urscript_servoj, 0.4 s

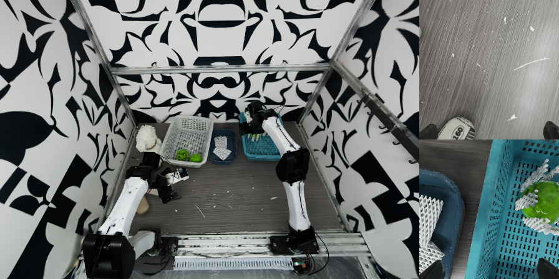R joints 15 136 137 -66 1 6, 544 -158 147, 42 10 -90, 17 -98 -3, 88. L joints -2 66 53 -63 27 64, 210 215 144, 17 -47 -87, -94 -33 0, 90. Camera -127 63 907, 63 0 -78, -1 -100 0
servoj([0.2691, 2.3713, 2.3906, -1.1443, 0.0106, 0.1040]) # right
rq_move(10) # right
servoj([-0.0423, 1.1542, 0.9254, -1.0949, 0.4669, 1.1223]) # left
rq_move(4) # left

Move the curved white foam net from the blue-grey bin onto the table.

servoj([0.3998, 2.3731, 2.4516, -1.1442, 0.0693, 0.3255]) # right
rq_move(4) # right
rq_move(0) # left
